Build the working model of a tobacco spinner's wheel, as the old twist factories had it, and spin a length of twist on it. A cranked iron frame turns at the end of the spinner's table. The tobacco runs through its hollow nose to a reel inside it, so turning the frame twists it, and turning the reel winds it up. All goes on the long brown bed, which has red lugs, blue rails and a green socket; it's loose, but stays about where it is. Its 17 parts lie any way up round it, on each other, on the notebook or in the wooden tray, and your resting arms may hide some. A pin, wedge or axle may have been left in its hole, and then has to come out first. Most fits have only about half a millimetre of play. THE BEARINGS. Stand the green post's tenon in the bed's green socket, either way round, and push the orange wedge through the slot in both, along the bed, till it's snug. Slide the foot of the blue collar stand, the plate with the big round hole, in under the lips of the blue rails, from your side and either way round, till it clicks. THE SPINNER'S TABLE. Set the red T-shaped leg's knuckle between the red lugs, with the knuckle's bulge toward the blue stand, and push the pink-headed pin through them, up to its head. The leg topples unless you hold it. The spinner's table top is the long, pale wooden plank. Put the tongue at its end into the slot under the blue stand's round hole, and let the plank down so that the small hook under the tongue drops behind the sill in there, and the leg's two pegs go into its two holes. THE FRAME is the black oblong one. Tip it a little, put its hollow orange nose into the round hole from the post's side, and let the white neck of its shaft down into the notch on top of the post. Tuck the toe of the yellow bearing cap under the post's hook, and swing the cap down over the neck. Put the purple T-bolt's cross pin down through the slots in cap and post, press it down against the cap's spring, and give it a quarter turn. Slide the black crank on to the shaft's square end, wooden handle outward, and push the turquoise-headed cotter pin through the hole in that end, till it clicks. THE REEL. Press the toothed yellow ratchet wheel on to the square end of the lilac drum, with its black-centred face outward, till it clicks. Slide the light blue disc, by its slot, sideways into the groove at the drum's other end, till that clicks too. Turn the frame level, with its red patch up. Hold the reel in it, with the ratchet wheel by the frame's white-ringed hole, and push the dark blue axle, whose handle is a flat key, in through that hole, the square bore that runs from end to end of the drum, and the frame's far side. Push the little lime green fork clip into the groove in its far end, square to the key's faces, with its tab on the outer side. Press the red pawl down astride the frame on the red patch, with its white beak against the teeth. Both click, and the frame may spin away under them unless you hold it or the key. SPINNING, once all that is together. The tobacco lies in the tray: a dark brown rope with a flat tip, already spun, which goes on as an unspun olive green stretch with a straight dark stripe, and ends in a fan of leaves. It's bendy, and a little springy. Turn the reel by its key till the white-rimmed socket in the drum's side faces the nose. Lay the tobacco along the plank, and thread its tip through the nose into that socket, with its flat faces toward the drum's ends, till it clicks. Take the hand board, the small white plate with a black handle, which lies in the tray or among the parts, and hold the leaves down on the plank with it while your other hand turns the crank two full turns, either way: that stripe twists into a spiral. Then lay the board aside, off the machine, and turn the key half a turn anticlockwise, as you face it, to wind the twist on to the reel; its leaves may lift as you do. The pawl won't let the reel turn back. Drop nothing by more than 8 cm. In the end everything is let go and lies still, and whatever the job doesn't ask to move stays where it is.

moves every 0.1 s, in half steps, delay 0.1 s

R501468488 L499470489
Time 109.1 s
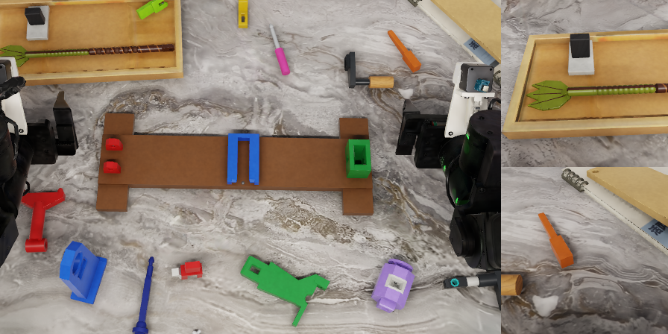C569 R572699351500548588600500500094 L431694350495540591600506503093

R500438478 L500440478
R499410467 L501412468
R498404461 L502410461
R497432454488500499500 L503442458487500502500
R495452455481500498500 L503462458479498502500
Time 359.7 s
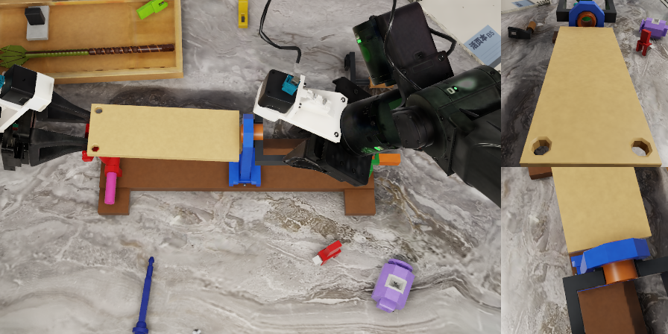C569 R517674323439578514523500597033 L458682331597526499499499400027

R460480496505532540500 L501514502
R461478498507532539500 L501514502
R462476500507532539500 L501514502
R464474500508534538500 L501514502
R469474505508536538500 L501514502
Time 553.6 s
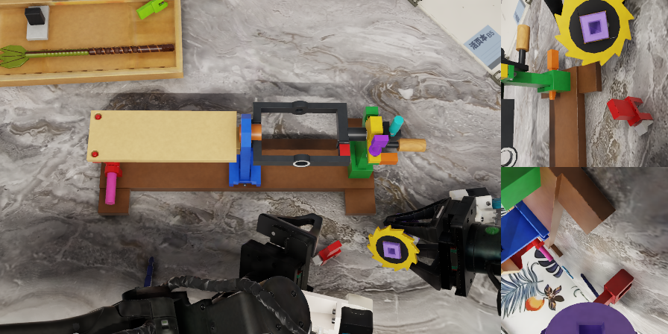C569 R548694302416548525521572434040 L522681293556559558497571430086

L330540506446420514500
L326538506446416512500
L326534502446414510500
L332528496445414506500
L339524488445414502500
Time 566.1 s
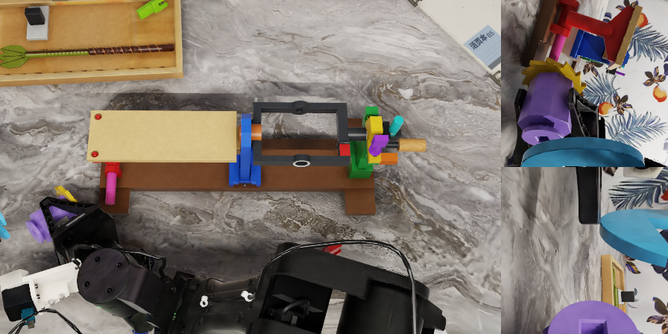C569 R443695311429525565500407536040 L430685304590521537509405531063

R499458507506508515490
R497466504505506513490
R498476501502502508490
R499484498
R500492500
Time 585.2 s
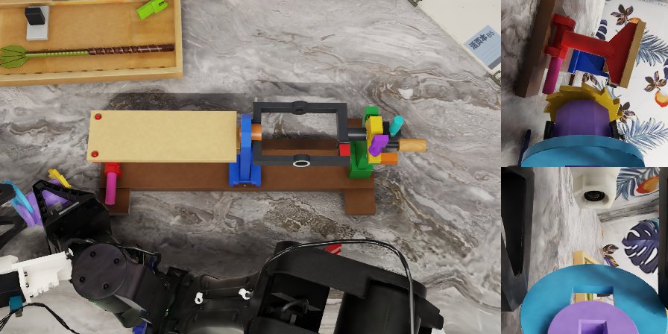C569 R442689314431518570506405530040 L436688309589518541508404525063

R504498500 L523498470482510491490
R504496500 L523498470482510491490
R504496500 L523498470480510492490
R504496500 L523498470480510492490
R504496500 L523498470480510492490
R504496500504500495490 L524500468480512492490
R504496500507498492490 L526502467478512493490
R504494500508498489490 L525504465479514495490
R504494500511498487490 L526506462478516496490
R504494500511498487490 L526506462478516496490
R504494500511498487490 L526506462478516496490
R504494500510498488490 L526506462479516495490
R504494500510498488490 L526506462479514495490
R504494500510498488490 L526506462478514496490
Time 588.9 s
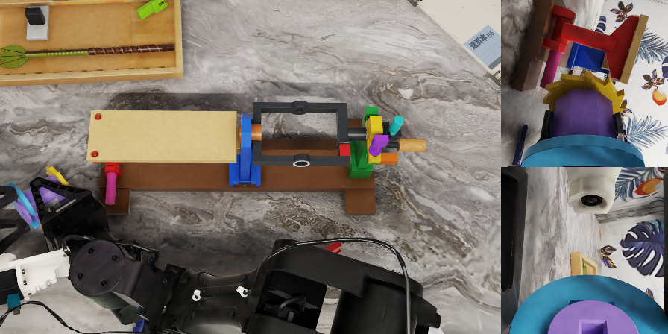C569 R441689315431517570505404528040 L437688308590517539506404528063

R489500514510500493490 L513508473486512498490
R489500514512500492490 L512510476487512500490
R489502514511498490490 L510510477487510500490
R489500514511498490490 L511508478487510500490
R489500514512498492490 L511508478487510500490
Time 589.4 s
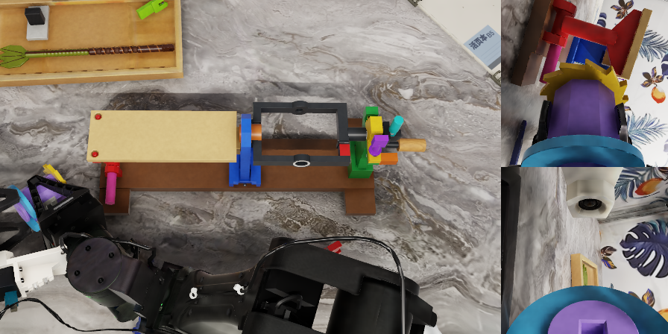C569 R440690316431517570505404528040 L438688308591517538506404528063

R489500514512498492490 L511508478487510500490
R489500514510498493490 L513508477487510500490
R489500514509498491490 L512508476487510500490
R491500514511498490490 L512508476487510500490
R491500514511498490490 L512508476487510500490
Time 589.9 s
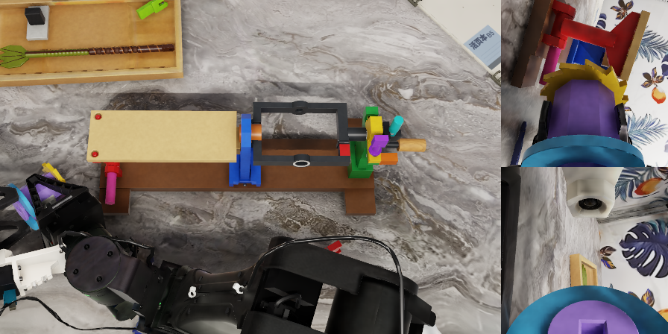C569 R440689316431517570505404528040 L438688308591517539506404528063

R491502514511498490490 L512508476487510500490
R491502514509498491490 L512508476487510500490
R489502514509498491490 L513508477487510500490
R489502514511498490490 L514508475487510500490
R489502514511498490490 L514508475487510500490
R491502514511498490490 L513508477487510500490
R491502514511498490490 L513508477487510500490
R491502514509498491490 L513508477487510500490
R500500500500500500490 L515508477487510500490
L515508477487510500490
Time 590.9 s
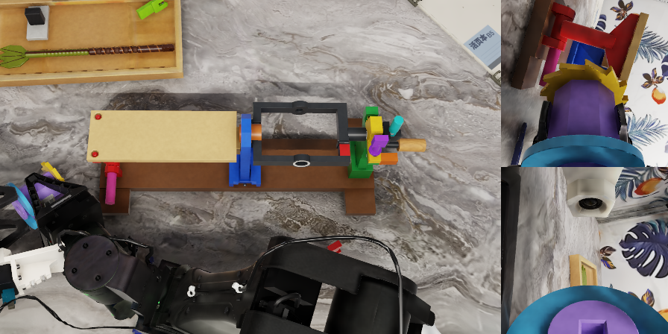C569 R439689316431517570505404529040 L437688308590517539506404528063

R502500499 L513508477487510500490
R504500500 L513508477487510500490
R506500499 L513508477489510501490
R506498499504500495490 L513508477489510501490
R506498499504500495490 L513506477488510499490
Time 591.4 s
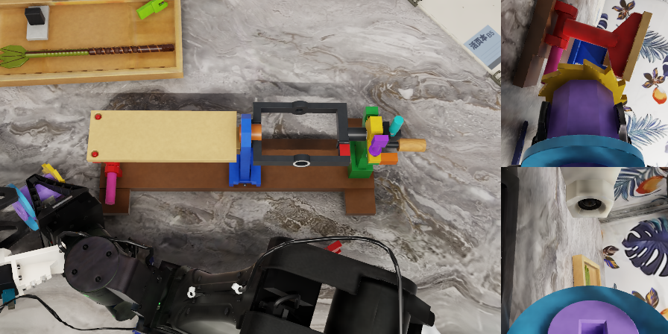C569 R440690316431518570507405530040 L437688308591518538507404529063

R505496502506500495490 L512506480488508499490
R505496502506500495490 L512504480490508498490
R505494502506500495490 L512504480490508498490
R505494502506500495490 L512504480490508498490
R505494502506500495490 L512504480490508498490
R505494502506500495490 L512504480490508498490
R506494504506500495490 L513504482490508498490
R506494504506500495490 L512504480490508498490
R505494502506500495490 L509504486493506499518
R506494504506500495490 L507502492495504498518
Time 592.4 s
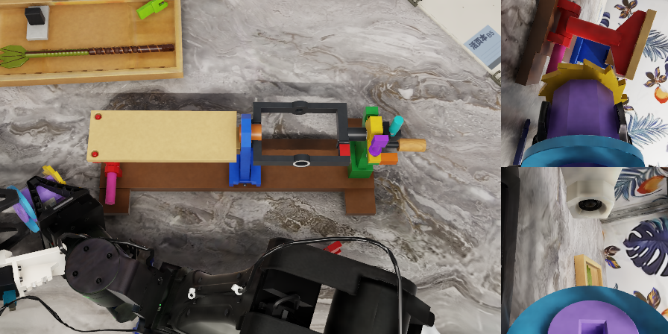C569 R440690316431518570507405531040 L438688307591519537507405529063

R505494504506500495490 L504502495497502499516
R506494504508500494490 L492498511504496500500
R506494504508500494490 L487498518509492500500
R506494504507502496490 L487498518509492500500
R504492503 L487500518509492500500
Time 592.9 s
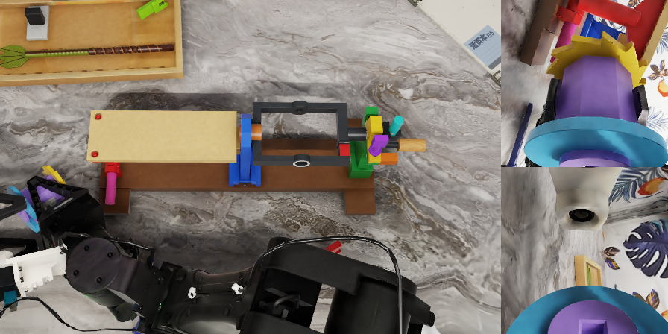C569 R440691316431518570505405530040 L440689304593520532508406534079

R503492501 L487500518509492500500
R501490502 L487500518507492501500
R500490500 L487498518507492501500
R500490500 L489498517508492503500
R500490500 L489498517507494501500
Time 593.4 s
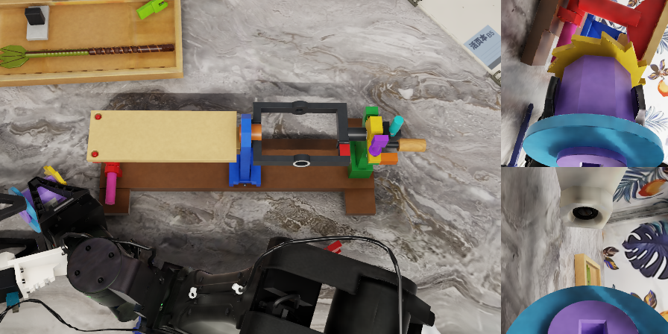C569 R440691316431518570504404528040 L440689304593519532508406534079

R501492502 L491498514507496501500
R500494500 L494496510
R500496500 L497498504
hold
R501496502
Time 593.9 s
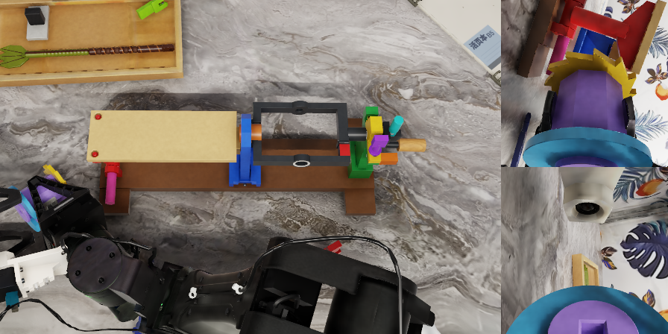C569 R440690316431517570505404528040 L439688306592519535507405531079

R501496502
R515456503489502501490 L475496490
R530416507480504501490 L448490482500498500500
R540386509473506500490 L467482470510512511460
R542380512470506502490 L508474455520534521460
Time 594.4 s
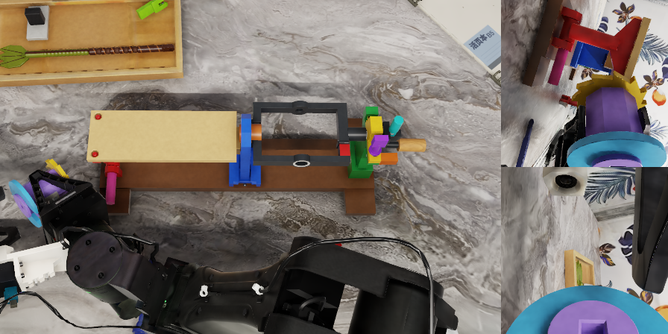C569 R443681316432519571507405531040 L432688307589518541507404528070

R543414509466504495490 L563468447531556534475
R539450507461502486490 L584464448538564543500
R544476507456506484490 L592466451543566548500
R551484507452510489490 L590476452543562548500
R562498506441522494490 L585488461540558547500
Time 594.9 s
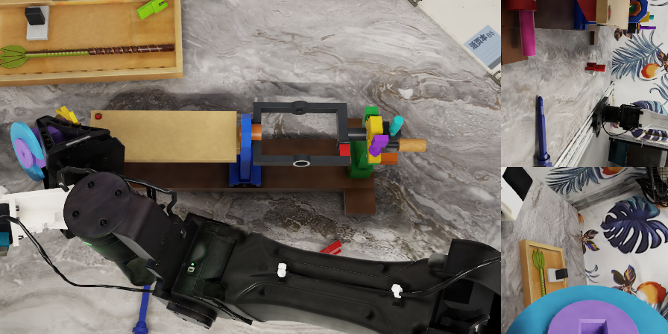C569 R452656320435527572514412546040 L444680301593532517533406495037

R569510507433532501490 L581498470539554550500
R577524510428540503490 L569506485542540551500
R588536509423546504490 L555510501543526550500
R598542511420548503490 L545514517551510550500
R601540509420550505490 L541520528557500549500
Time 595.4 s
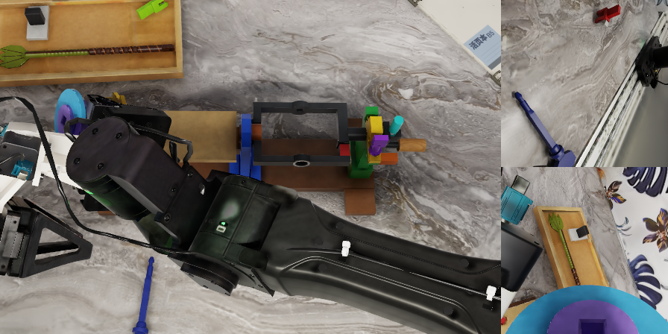C569 R467652324451552570534438571040 L463676294582557499548429449037

R605538502416552507490 L538520539561494549500
R605534498414552508490 L537516555567490547500
R607534494412552509490 L534512566568486544500
R607536490411552510490 L533510569568484541500
R604542485408552509490 L532502571571484538500
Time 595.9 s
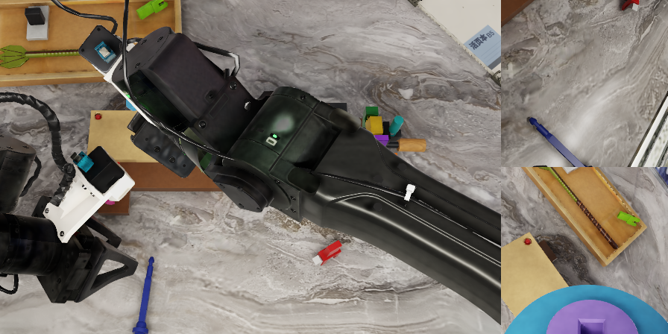C569 R485652330465573558562472573040 L472679293566574512556462426037

R603546481405550508490 L533494573574486534500
R595558478403550507490 L534490575575486531500
R588572475400548506490 L536488574576486530500
R586594470403552505490 L539484572578488530500
R585602468405556504490 L543478570583490530500
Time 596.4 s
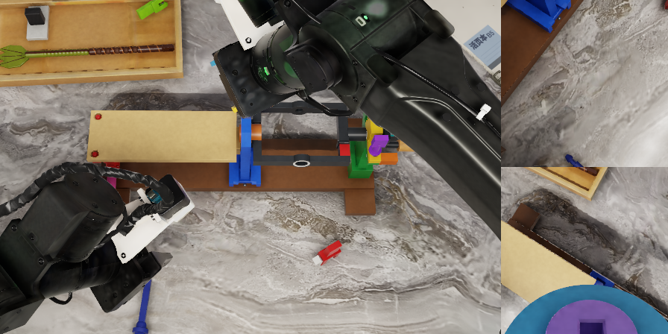C569 R508655335471591529588513545040 L482683297547580538554508416037

R580614468410560504490 L547472570587492529500
R575628471411562503490 L552466570592494529500
R546606467430544500490 L556460570595496532500
R517574464450524499490 L558454569599496530500
R497540463466508499490 L557446563594498526500
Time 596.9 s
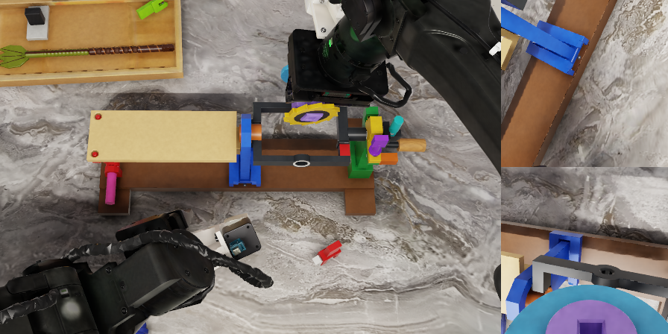C569 R522669336474596506596526506040 L491687302532570564538553424037

R492526463473500500490 L554438558591498519500
R496528466474498498490 L548434550582496514500
R497528468476498497490 L543438543573496512500
R499526471480498497490 L538440534567496508500
R498518479485498497490 L533440528561496505500
